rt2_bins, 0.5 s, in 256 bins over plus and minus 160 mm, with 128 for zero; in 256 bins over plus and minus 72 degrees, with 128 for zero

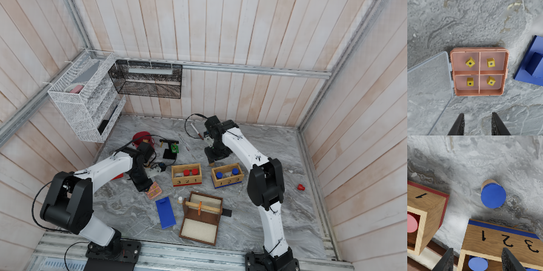R 386 -61 119, 8 11 -99, 51 -86 -6, 47. L 242 239 68, -3 -1 -100, -74 -68 3, 28. Camera -106 -41 880, 64 4 -77, 9 -100 2

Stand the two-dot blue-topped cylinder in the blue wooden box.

0 131 129 127 128 126 128 122 129 128 129 128 128 128 181
